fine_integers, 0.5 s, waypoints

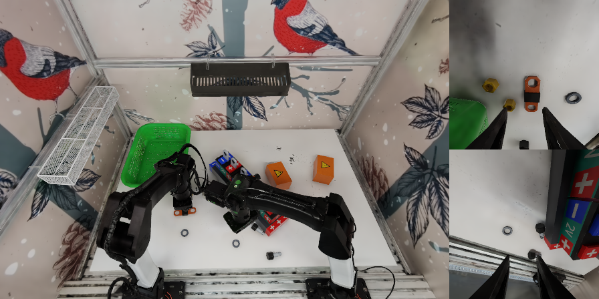R 189 5 117, 4 -12 -99, 54 -84 12, 36. L 302 223 58, 6 -1 -100, -99 -12 -6, 50. Camera -111 72 887, 64 -1 -77, -2 -100 0
18933,466,11731,28970,8457,67,3650,30184,22262,5809,-23285,20600,-820,5009

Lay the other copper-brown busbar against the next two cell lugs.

20573,-2050,7996,25594,9430,1074,3570,28656,22938,5855,-23790,20500,159,4986
